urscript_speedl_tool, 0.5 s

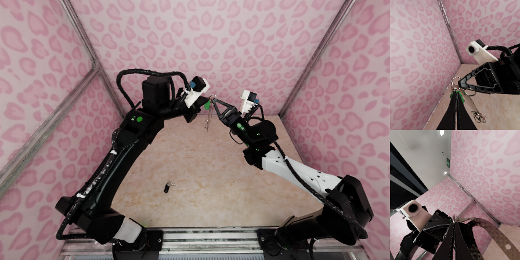R 71 347 419, -69 -47 55, 10 69 72, 2. L 32 340 418, 82 20 54, 46 33 -82, 2. Camera 800, -1 77 64, 100 1 0

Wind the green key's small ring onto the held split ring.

speedl(in_tool([0.001, 0.000, 0.001, 0.01, 0.00, -0.01]), a=5) # right
rq_move(255) # right
speedl(in_tool([-0.001, 0.002, 0.000, 0.00, -0.01, 0.00]), a=5) # left
rq_move(254) # left
